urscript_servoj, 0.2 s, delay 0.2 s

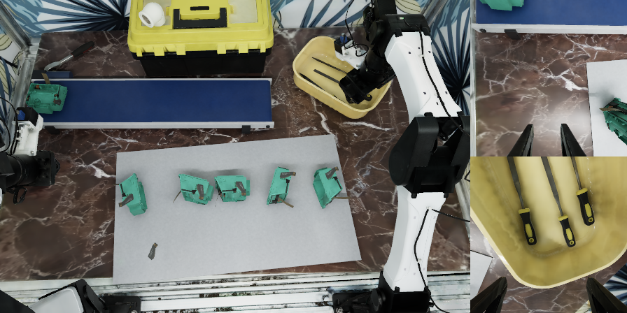R joints 0 136 129 -75 7 -35, 494 -316 105, 13 -11 -99, 56 -82 16, 83. L joints 23 75 56 -48 10 20, 288 393 143, 42 -1 -91, 0 -100 1, 31. Camera -4 6 871, 39 -1 -92, -2 -100 0
servoj([0.0033, 2.3679, 2.2445, -1.3133, 0.1238, -0.6033]) # right
rq_move(27) # right
servoj([0.4023, 1.3076, 0.9824, -0.8321, 0.1687, 0.3537]) # left
rq_move(171) # left

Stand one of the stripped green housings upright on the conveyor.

servoj([-0.0006, 2.2136, 2.0831, -1.3684, -0.0027, -0.2184]) # right
rq_move(1) # right
rq_move(170) # left
